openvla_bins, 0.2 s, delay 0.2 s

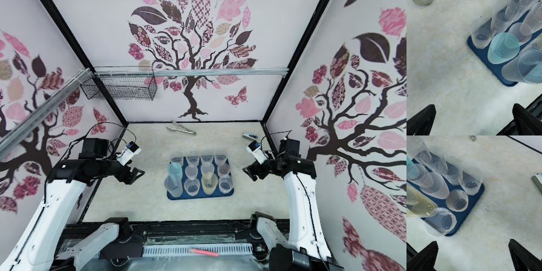R 226 136 634, -40 12 91, 79 -47 40, 89. L -306 143 608, 35 19 92, 79 46 -40, 89. Camera 800, 0 -64 -77

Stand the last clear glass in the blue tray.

128 128 128 128 128 128 255 128 128 128 128 128 128 255
